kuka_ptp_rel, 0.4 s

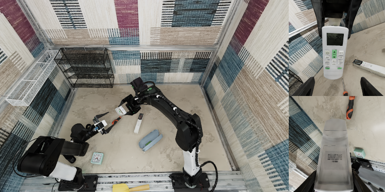R joints 37 111 107 -53 -35 82, 329 59 232, 0 73 -68, -58 -55 -59, 54. L joints -9 87 12 77 43 32, 304 142 174, 62 -79 2, -66 -53 -54, 76. Camera -114 -61 890, 64 0 -77, -2 -100 -1

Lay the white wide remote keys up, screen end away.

R: PTP_REL {A1 -0.06, A2 -0.14, A3 -0.13, A4 0.16, A5 0.04, A6 0.34}
R: GRIP(36.3)
L: PTP_REL {A1 -0.01, A2 0.15, A3 0.04, A4 0.53, A5 0.29, A6 -0.03}
L: GRIP(75.6)
